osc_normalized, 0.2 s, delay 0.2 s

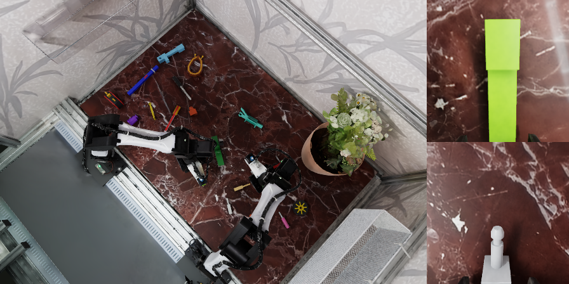R 385 -194 19, 5 38 -93, 99 -14 0, 41. L 230 4 32, -7 -26 -96, -95 30 -2, 43. Camera 179 -152 1166, 15 15 -98, 71 -70 0

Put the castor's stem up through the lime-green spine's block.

[0.000, 0.000, 0.000, 0.000, 0.000, 0.000, 0.11, -0.004, 0.003, -0.004, 0.000, 0.000, 0.000, 0.10]
